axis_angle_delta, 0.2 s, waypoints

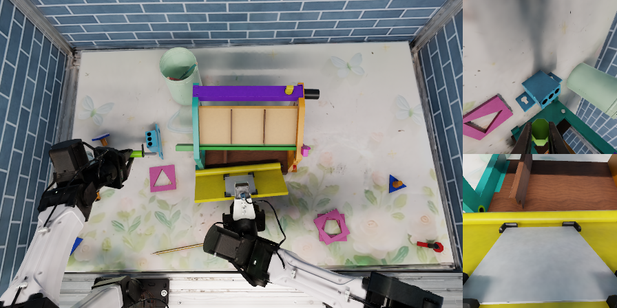R 240 8 74, 76 7 -64, 8 -100 -2, 14. L 358 311 107, 59 -28 -76, 78 -5 63, 17. Camera 154 18 868, 26 2 -97, -1 -100 -2

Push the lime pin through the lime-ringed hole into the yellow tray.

right position: -0.1 -0.5 -0.7; rotation: -0.89 0.28 0.37 1.7; gripper: 0.0
left position: 0.0 -4.0 -3.0; rotation: -0.29 -0.89 -0.37 17.4; gripper: 0.0
